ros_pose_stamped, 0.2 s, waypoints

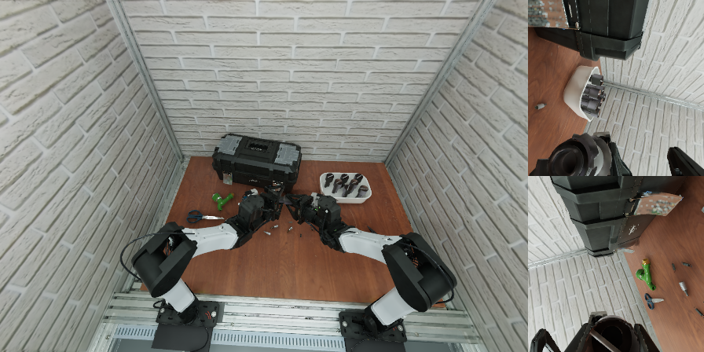R 375 -27 169, 66 71 -25, -34 -1 -94, 37. L 377 7 194, 79 -57 -21, 27 2 96, 74. Camera -93 37 870, 64 5 -77, 6 -100 -1
right_pose: {position: {x: 0.3746, y: -0.0275, z: 0.1692}, orientation: {x: -0.696, y: 0.374, z: -0.152, w: 0.594}}
right_gripper: {position: 0.0367}
left_pose: {position: {x: 0.3770, y: 0.0065, z: 0.1937}, orientation: {x: 0.659, y: 0.415, z: 0.235, w: 0.582}}
left_gripper: {position: 0.0737}

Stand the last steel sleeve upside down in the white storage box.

right_pose: {position: {x: 0.3756, y: -0.0289, z: 0.1831}, orientation: {x: -0.689, y: 0.361, z: -0.159, w: 0.608}}
right_gripper: {position: 0.0000}
left_pose: {position: {x: 0.3610, y: 0.0165, z: 0.1873}, orientation: {x: 0.672, y: 0.420, z: 0.229, w: 0.565}}
left_gripper: {position: 0.0796}
